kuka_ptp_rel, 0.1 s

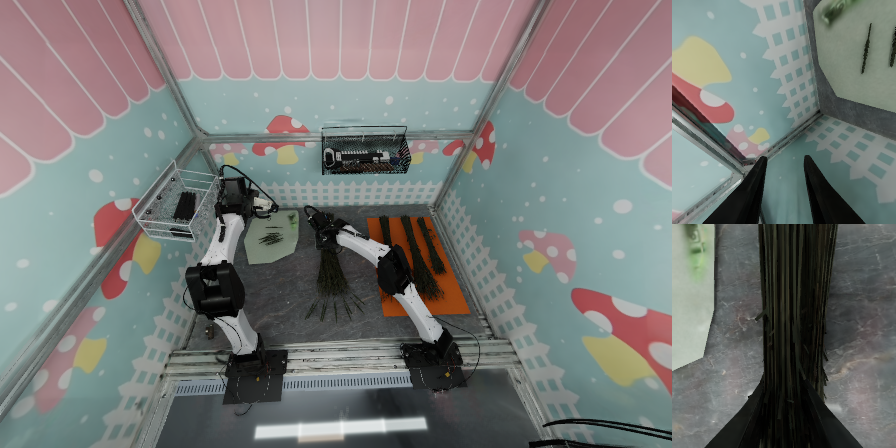R joints 44 143 131 -54 12 36, 446 66 71, 44 12 -89, 9 -99 -9, 36. L joints 5 104 97 -25 -3 111, 539 360 278, 84 12 -52, -53 31 -79, 39. Camera -126 55 884, 65 -4 -76, -5 -100 2

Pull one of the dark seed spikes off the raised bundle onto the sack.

R: PTP_REL {A1 0.00, A2 -0.03, A3 0.22, A4 0.10, A5 -0.05, A6 0.00}
R: GRIP(0.0)
